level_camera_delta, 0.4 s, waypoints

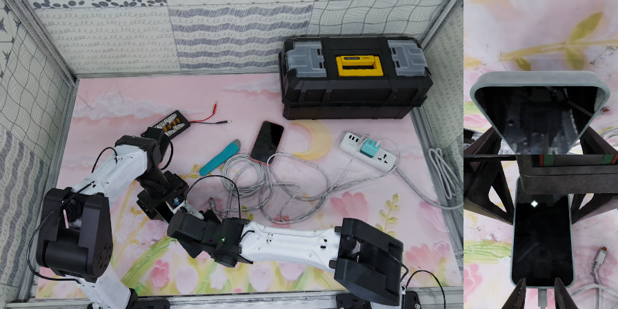R -115 842 215, -43 81 39, 71 4 70, 26. L -172 869 275, 21 95 -22, 72 1 70, 74. Camera 921, -1 90 44, 100 1 0

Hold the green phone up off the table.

R529511483494499487501 L494514517507497503484
